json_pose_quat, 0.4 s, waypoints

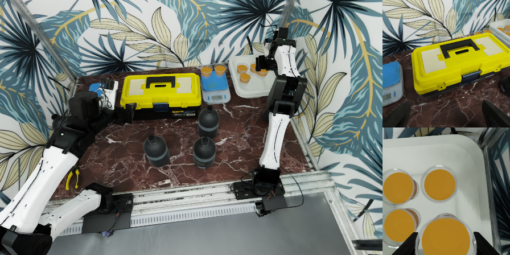R 560 -459 121, 47 -3 -88, -7 -100 0, 63. L 289 184 279, 82 -33 -47, -38 -93 0, 86. Camera -181 -28 852, 51 -4 -86, -10 -99 -2
{"right": {"position": [0.560, -0.459, 0.121], "rotation": [0.008, 0.970, -0.033, 0.240], "gripper": 0.063}, "left": {"position": [0.289, 0.184, 0.279], "rotation": [0.099, 0.840, -0.165, 0.506], "gripper": 0.086}}

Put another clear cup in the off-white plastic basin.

{"right": {"position": [0.566, -0.457, 0.089], "rotation": [0.009, 0.970, -0.033, 0.240], "gripper": 0.059}, "left": {"position": [0.289, 0.185, 0.279]}}
